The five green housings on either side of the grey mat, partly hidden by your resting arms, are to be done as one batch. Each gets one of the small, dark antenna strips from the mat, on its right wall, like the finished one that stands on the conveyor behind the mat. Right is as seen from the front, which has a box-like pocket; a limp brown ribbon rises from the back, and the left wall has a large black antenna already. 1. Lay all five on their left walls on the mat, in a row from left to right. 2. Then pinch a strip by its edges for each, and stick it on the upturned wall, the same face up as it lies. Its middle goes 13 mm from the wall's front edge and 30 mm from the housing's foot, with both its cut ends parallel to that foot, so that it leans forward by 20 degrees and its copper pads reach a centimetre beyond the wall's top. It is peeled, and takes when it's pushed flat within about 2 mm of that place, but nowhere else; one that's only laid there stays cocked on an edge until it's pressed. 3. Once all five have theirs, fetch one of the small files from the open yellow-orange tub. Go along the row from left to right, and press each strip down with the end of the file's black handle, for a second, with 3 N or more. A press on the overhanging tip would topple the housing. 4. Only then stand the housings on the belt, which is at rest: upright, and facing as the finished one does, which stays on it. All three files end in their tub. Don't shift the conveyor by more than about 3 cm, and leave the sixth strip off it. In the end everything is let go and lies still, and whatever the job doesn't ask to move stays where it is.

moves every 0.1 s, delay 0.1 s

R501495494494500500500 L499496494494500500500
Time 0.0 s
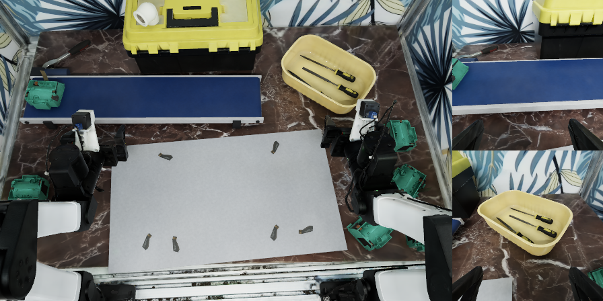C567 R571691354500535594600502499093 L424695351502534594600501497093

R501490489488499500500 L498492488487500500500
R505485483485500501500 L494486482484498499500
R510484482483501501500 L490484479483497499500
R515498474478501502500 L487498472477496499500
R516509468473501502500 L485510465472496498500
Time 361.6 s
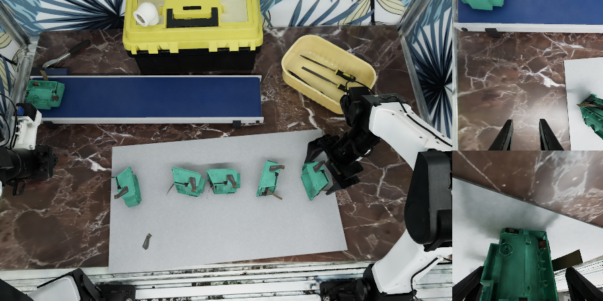C567 R553706323465591477549497413084 L400685325499591542600500502031

R497505504502499500495
R497504504502500500493
R497504503501499500495
R497504503501499500493
R498504501
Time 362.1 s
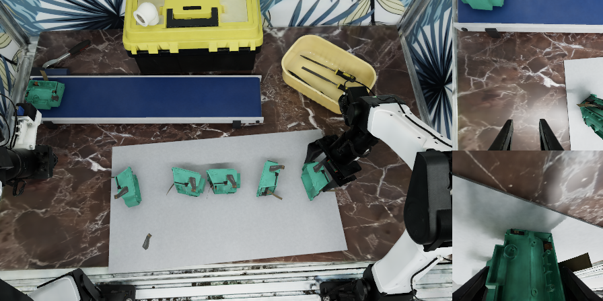C567 R553707323464591478549499413074 L400685325499591542600500502031

R499504501500500500494
R499504500500500500495
R499504500500500500486
R500504500500500500486
R500504500500500500487
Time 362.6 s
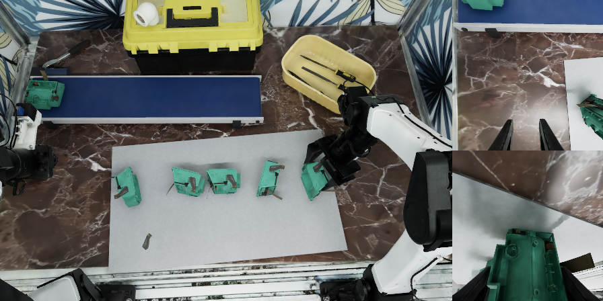C567 R553707323464591478549499413071 L400685325499591542600500502031

R500504500
R500504500
R500488500
R500472501
R500473501
R501475501
R501483498
R501486497
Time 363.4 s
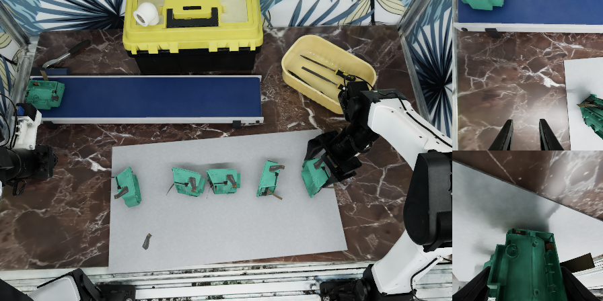C567 R552703324464591478550498413071 L400685325499591542600500502031

R501486499
R501486499
R501487500
R501491501
R501497501
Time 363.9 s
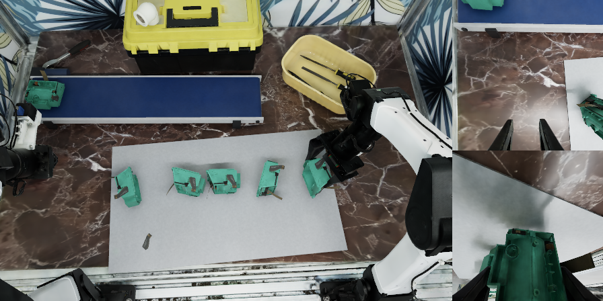C567 R552700323464591478550499413071 L400685325499591542600500502031

hold
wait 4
R496492505505494500490
R491482510511489500490
R487476516516484501490
R483474517519481501490
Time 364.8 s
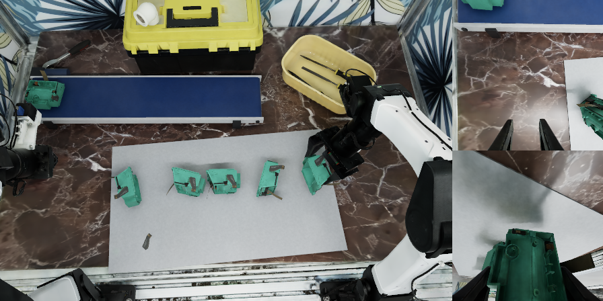C567 R550696326465592482555505417071 L400685325499591542600500502031

R483476518520480501490
R483480518520480501490
R483483520521480501490
R482483523523480501490
R481484526525480502490
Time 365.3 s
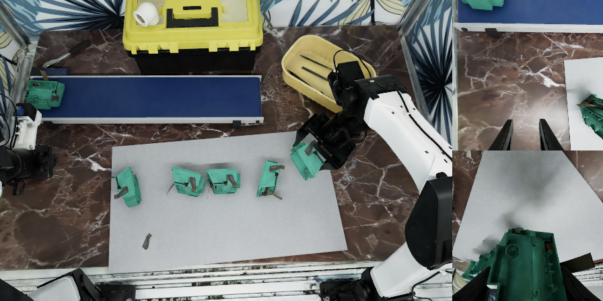C567 R544690330466594492571520433071 L400685325499591542600500502031

R480484528526479502490
R480485529526479502490
R480485530526479502490
R479485531527479502490
R478485531528479503490
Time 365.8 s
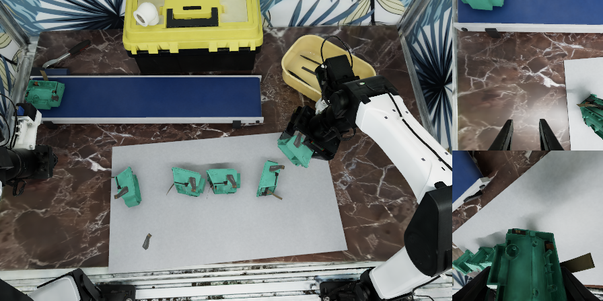C567 R537687335464593504584534458071 L400685325499591542600500502031

R478485532528479503490
R477486531528479503490
R477488530528479503490
R476490529528479503490
R476492527527479504490
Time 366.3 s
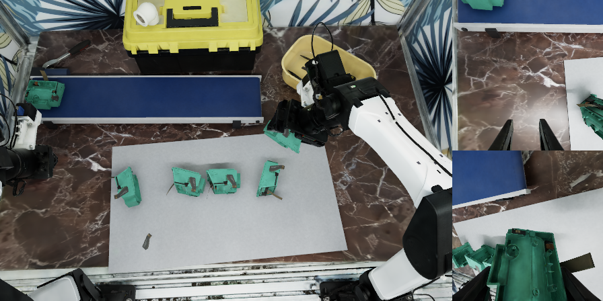C567 R530684342459590517589543488071 L400685325499591542600500502031

R476492526527478504490
R474491527527478504490
R473491527527478505490
R472493526527477505490
R472496525526477505490
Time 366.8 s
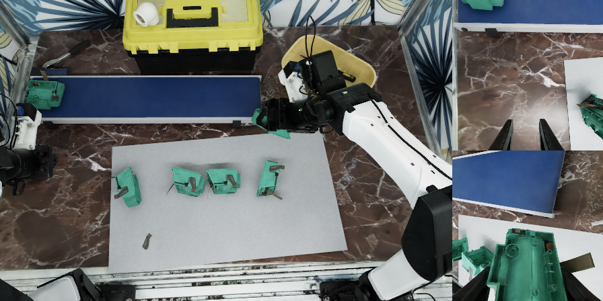C567 R524683348452583528587544521071 L400685325499591542600500502031

R471498525525477504490
R470498525525477504490
R470498524525477504490
R470496524526476505490
R470496524526476505490
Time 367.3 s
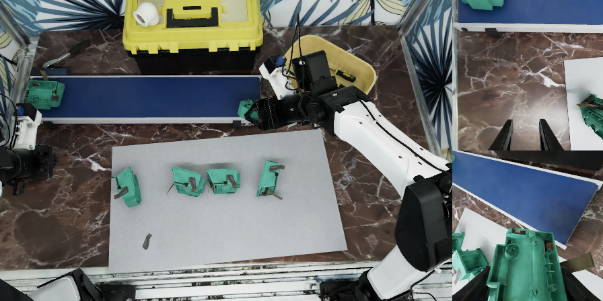C567 R517684354442575533578538550071 L400685325499591542600500502031

R470495524526476506490
R470494524527476506490
R469491524528476506490
R468489526529476507490
R468489526529476507490
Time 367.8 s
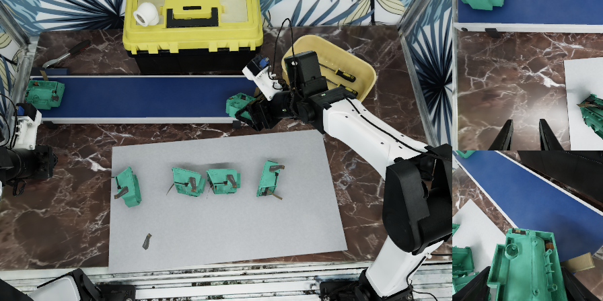C567 R510688360433567532561526574071 L400685325499591542600500502031

R468491525529476507490
R469493522529476507490
R470495521528476507490
R470496520528476507490
R470498520527476507490
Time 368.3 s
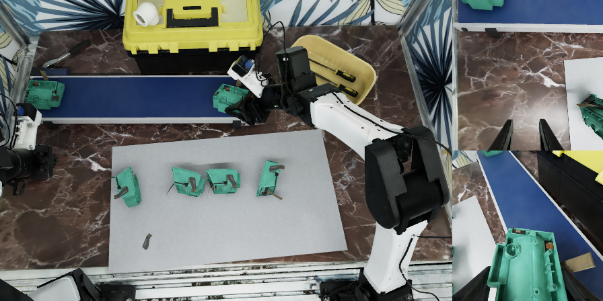C567 R502691367422556528538507592071 L400685325499591542600500502031

R471499520527477506490
R473502519525478506490
R476502516523480506490
R479502512520483506490
R483502508516487506490
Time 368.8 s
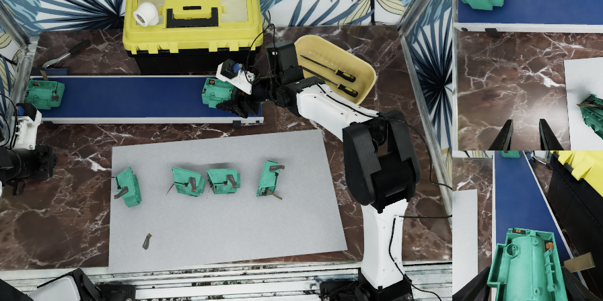C567 R495695374416550522519489598071 L400685325499591542600500502031

R486502506513490506490
R487502505511491506490
R488502505510492505490
R489502505509493505490
R489502505509493505490
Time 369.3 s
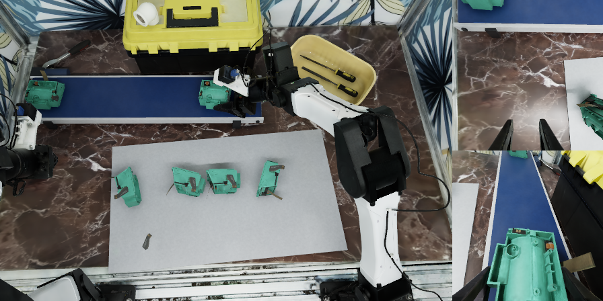C567 R493698375414547519511482598071 L400685325499591542600500502031

R489502505508494505490
R490501504507494505490
R491498503507495505490
R491496502506495505490
R492495502506496505490
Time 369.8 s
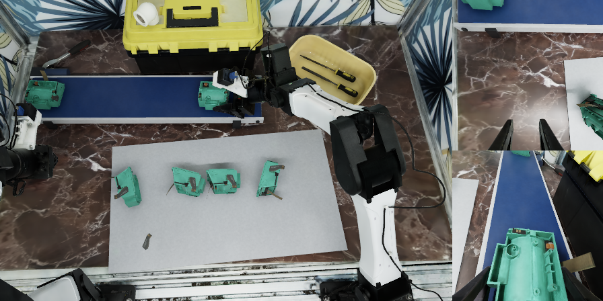C567 R492700376413546518509480597071 L400685325499591542600500502031

R492495502506496505490
R492496502506496505490
R493497502505497504490
R494498501504498503490
R496497501502499502490
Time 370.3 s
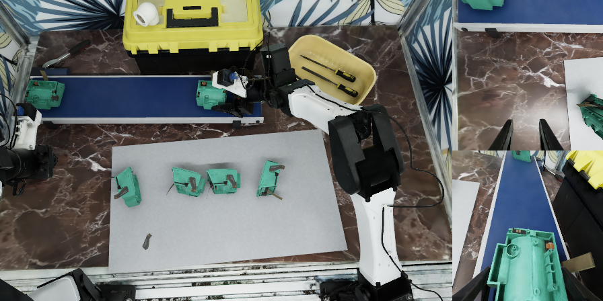C567 R491700376411543517507477597071 L400685325499591542600500502031

R498497501
hold
hold
hold
hold
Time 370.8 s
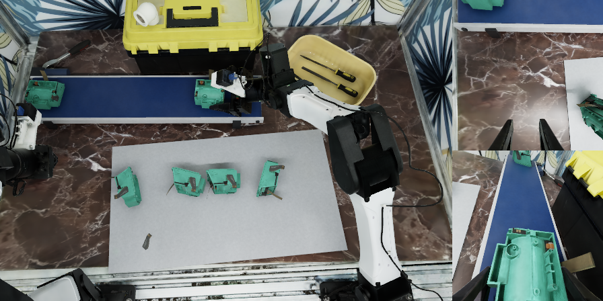C567 R490699376410541517507474596071 L400685325499591542600500502031

hold
R501503501
R502506501
R502508501
R502510501
R502509501
R502508500
R502505500500501499523
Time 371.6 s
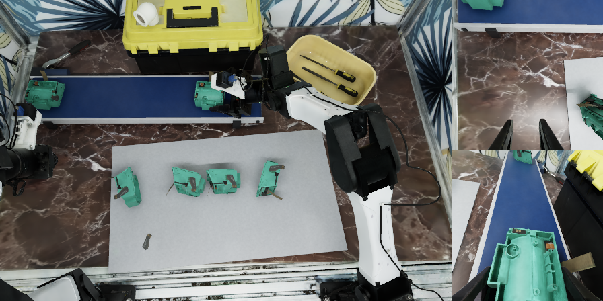C567 R490701376410541517506475597071 L400685325499591542600500502031

R502505500500501499523
R503506499499501499518
R503506499
R503507498
R503507498
